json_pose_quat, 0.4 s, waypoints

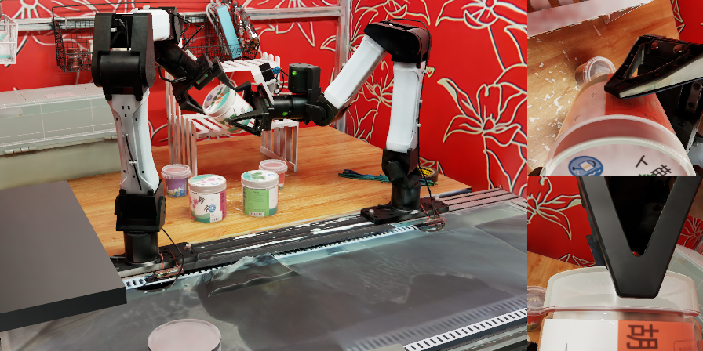R 249 21 220, 14 99 3, 92 -14 38, 90. L 249 55 249, 13 -72 -68, -33 -68 65, 84. Camera -1078 549 550, 86 -40 -33, -42 -91 0
{"right": {"position": [0.249, 0.021, 0.220], "rotation": [0.357, -0.431, -0.549, -0.622], "gripper": 0.090}, "left": {"position": [0.249, 0.055, 0.249], "rotation": [0.378, 0.908, -0.131, 0.127], "gripper": 0.084}}

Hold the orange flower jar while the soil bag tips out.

{"right": {"position": [0.252, 0.021, 0.220], "rotation": [0.356, -0.437, -0.542, -0.623], "gripper": 0.089}, "left": {"gripper": 0.070}}
